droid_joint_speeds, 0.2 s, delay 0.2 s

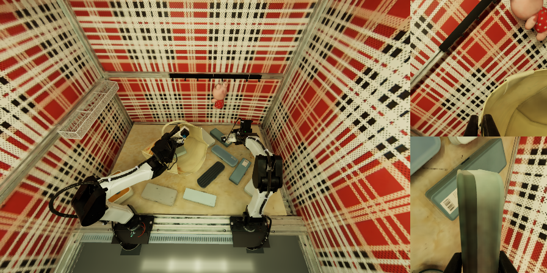R joints 2 106 81 -22 -10 -99, 504 -265 148, 65 19 -73, 72 16 68, 30. L joints -40 83 53 36 -33 48, 396 86 338, 99 -15 8, -5 -71 -71, 5. Camera -121 -65 895, 64 0 -77, 1 -100 1

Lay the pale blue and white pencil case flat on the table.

[-0.07, 0.39, 0.34, 0.09, 0.06, 0.13, 1.00, 0.00, 0.00, 0.00, 0.00, 0.00, 0.00, 1.00]
